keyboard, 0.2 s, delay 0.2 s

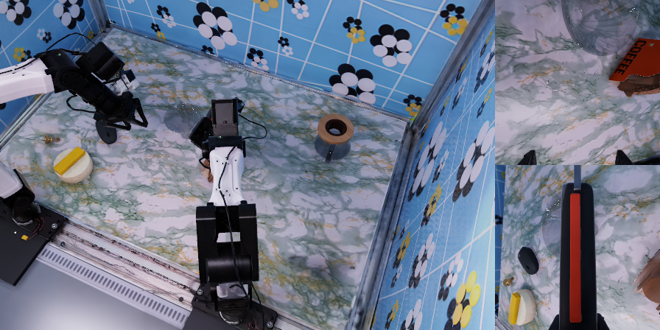R -114 837 613, -41 67 62, 71 66 -24, 20. L -292 836 650, 46 89 2, 87 -45 -18, 56. Camera 1011, 0 85 53, 100 0 0

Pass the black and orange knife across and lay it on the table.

R> a12 f9 s3 i1 q2 j2 x12 L> d8 r3 w1 k1 q1 l1
